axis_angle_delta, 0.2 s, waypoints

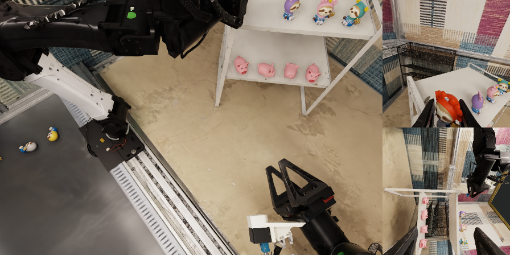R 186 -88 243, 13 98 11, -7 -11 99, 73. L 324 192 418, 99 15 1, 15 -98 14, 28. Camera -22 -80 700, 27 33 -91, 78 -63 0

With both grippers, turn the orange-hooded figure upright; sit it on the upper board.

right rotation: -0.06 -0.56 0.82 0.1; gripper: 7.4
left position: 1.8 -1.9 -3.1; rotation: 0.63 0.77 -0.09 5.0; gripper: 2.4
